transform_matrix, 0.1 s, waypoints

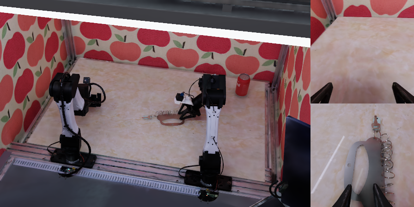R 347 -133 36, -21 68 -70, 94 34 4, 35. L 377 350 53, 89 14 -43, 14 -99 -3, 93. Camera -1038 -285 1352, 73 15 -67, 20 -98 0
right matrix: -0.263 0.941 -0.214 0.347 0.648 0.337 0.684 -0.133 0.715 0.042 -0.698 0.036; gripper: 0.035
left matrix: 0.433 0.140 0.890 0.377 0.037 -0.990 0.137 0.350 0.900 -0.027 -0.434 0.053; gripper: 0.093

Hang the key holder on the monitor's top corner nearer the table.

right matrix: -0.219 0.942 -0.254 0.336 0.648 0.335 0.684 -0.132 0.730 -0.015 -0.684 0.038; gripper: 0.034
